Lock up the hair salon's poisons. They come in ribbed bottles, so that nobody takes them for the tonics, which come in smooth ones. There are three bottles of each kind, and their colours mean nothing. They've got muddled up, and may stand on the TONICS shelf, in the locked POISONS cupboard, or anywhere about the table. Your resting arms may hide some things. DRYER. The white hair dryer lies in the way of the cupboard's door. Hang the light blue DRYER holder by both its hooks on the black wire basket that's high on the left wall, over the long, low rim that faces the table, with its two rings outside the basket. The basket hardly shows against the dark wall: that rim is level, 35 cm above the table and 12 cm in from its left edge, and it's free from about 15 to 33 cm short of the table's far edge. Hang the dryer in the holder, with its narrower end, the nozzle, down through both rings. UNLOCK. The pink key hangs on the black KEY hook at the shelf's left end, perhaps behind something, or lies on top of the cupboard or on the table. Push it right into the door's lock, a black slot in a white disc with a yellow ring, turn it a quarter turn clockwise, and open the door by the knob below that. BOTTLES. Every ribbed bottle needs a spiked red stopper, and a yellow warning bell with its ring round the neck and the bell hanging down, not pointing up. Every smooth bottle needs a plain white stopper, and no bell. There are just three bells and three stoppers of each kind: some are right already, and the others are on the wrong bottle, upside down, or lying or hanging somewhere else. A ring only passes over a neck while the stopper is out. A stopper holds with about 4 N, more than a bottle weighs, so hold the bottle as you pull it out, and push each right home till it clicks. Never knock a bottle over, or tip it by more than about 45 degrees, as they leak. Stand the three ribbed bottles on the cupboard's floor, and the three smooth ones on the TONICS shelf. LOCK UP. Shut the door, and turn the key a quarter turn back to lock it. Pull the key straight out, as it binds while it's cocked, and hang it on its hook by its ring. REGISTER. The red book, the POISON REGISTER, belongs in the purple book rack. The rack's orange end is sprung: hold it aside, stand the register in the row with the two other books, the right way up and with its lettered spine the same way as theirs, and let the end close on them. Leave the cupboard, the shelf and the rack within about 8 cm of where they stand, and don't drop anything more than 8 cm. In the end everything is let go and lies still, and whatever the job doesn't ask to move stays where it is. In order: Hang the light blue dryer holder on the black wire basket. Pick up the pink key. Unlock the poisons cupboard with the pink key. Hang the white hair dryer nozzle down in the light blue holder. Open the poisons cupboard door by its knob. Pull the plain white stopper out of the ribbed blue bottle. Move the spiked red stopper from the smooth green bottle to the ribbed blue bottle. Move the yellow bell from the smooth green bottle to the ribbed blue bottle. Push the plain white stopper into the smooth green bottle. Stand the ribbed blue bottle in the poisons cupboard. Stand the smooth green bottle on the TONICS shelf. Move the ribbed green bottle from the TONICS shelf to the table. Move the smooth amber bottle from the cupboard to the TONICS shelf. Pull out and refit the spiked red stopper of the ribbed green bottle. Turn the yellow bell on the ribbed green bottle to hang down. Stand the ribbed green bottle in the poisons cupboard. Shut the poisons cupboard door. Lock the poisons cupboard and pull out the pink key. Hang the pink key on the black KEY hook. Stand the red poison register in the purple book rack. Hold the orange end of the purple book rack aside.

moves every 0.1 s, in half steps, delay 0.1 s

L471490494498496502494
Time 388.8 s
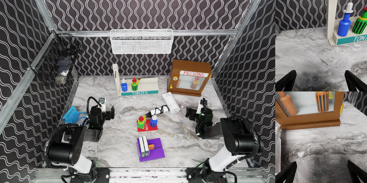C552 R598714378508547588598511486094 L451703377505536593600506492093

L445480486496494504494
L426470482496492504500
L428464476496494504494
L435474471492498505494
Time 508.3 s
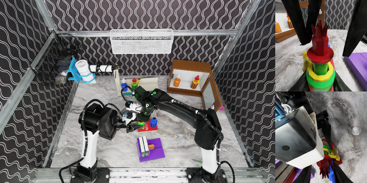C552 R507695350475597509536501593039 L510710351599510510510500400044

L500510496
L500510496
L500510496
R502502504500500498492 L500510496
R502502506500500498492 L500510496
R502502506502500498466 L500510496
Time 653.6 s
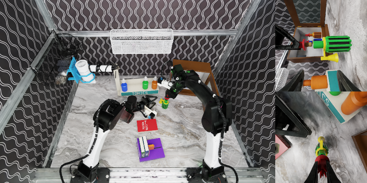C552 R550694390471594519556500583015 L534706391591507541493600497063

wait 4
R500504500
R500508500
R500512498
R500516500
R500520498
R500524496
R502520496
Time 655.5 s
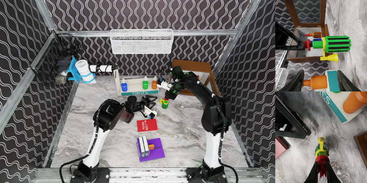C552 R550697390471594519555500583015 L534706391591508541493600497063

hold
R502506496
R502512496
R502510496
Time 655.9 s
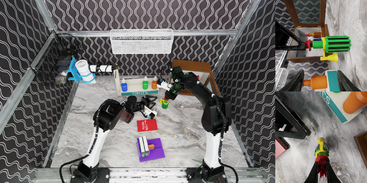C552 R550698390471594519555500583015 L534706391591508541493600497063

R504506496
R505508492496500498490
R507510489494500496490
R509516487492500495490
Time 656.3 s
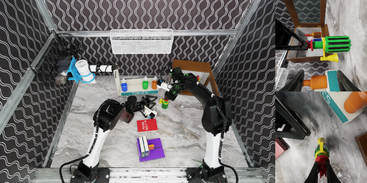C552 R549699390470593520555500583015 L534706391591508541493600497063

R509520485492500495490
R509522485492500495490
R511526483489500493490
R513532481487500493490
R512534479487500493490
R514538477485500491490
R516544475483502489490
R516546473481502489490
R518550470479502490490
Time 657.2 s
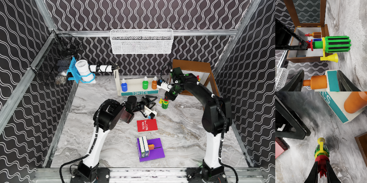C552 R549699390470593520555500583015 L534706391591508541493600497063

R520556468479502488490
R519558466477502488490
R521562464475502486490
R523568460473502486490
R523570460473502486490
R523570460473502486490
R500500500500500500490
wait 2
R502504496
R502506496498500498514 L483478493
R502506496498500498507 L467456485
R502510496 L458444481493492493500
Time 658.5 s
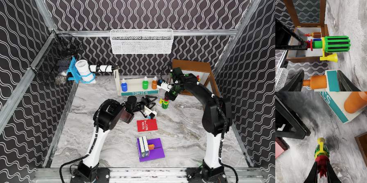C552 R550700389471594519555500583023 L531708389590511542491599493063

R500510500 L463420483490486481500
R504522494494500496500 L475414486487482469496
R507532487490500495500 L479422488483476463500
R507528489492500495500 L477426484481474459495
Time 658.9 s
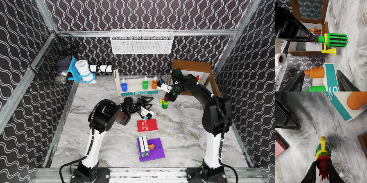C552 R550701389471594518555501583022 L526704387587509549499599484060

R505522490492500497500 L476418476481472457500
R505522490492500497500 L473404466484472453495
R505522490492500497500 L467396461486470453500
R502506500498500498515 L458394455486470451495
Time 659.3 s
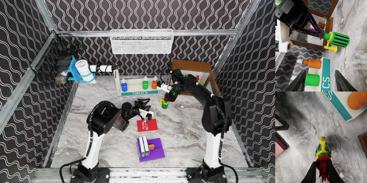C552 R550701389471594518555501583022 L522701382580505560516594470054

R499488508504500502515 L452396450486468451500
R500470506504500502508 L448398446486468453494
R506454504 L443402442486468453500
R506452506 L457416461493476460500
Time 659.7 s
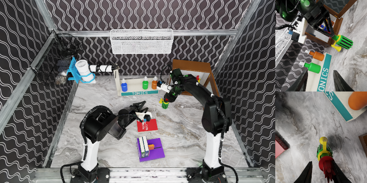C552 R550701388471594517555502583036 L514693372570501571536586464047

R510426505508502501500 L455424461493476462500
R516406501510502503500 L450434458491474463500
R514412501510502503500 L458442457491480467500
R512420501521508510500 L458438455491478463494
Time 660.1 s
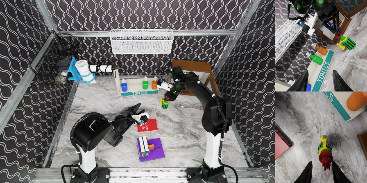C552 R550694387471594516556503583036 L508687364560498580552577463045

R512428503532516520500 L450442454489474461494
R508436503540520527505 L459454463491478469500
R501438518549524534505 L472464482496486476500
R495442533555524538506 L484478499497490486500
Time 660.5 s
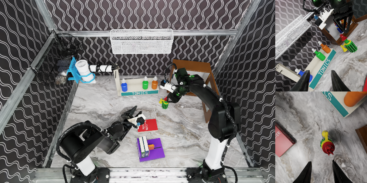C552 R553693382467591525562501579040 L503682359553494585564569465041

R491444537557524540500 L490486499499496492500
R491446539559526539505 L494486496500498494500
R491442539561526539500 L496480494501500492500
R493442537563526541505 L496482494504500494500
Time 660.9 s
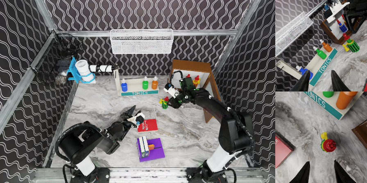C552 R554698379459579546572497569047 L502681360551494586566567465041

R495442537563524541500 L498486494
R497448532565524541506 L500494496
R498450530566524543500 L502492498
R500460524566524543507 L502492498
